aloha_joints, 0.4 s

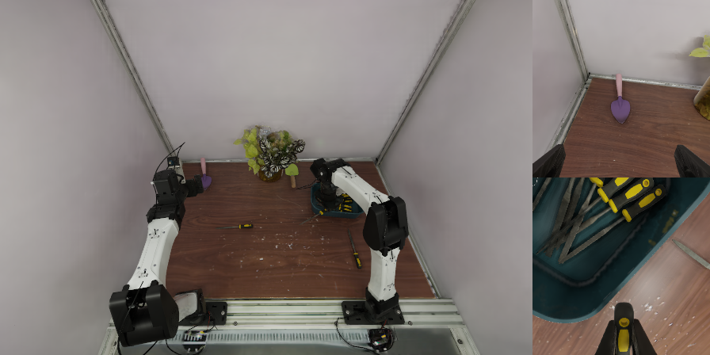R joints 20 117 103 -79 10 77, 366 -200 111, 0 -17 -99, -83 -54 9, 14. L joints 8 71 59 -13 0 0, 400 365 275, 89 13 -44, 14 -99 0, 93. Camera -126 50 897, 65 1 -76, 0 -100 -2
[0.143, 1.234, 1.024, -0.234, 0.006, 0.005, 1.00, 0.341, 2.046, 1.801, -1.386, 0.167, 1.344, 0.15]

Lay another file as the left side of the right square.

[0.143, 1.234, 1.024, -0.234, 0.006, 0.005, 1.00, 0.480, 1.919, 1.672, -1.268, 0.132, 1.093, 0.00]
